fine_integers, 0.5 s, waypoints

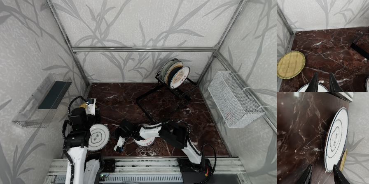R 178 240 36, 0 83 -55, 4 55 83, 36. L 265 308 270, 89 -9 -46, -10 -100 0, 18. Camera -115 58 897, 64 0 -77, -1 -100 0
17801,23968,3638,-472,-27466,-14791,3602,26460,30818,26988,26342,-1291,16098,1830

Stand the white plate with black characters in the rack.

18366,27957,2122,-392,-28079,-14227,3626,26460,30819,26977,26344,-1291,16096,1840
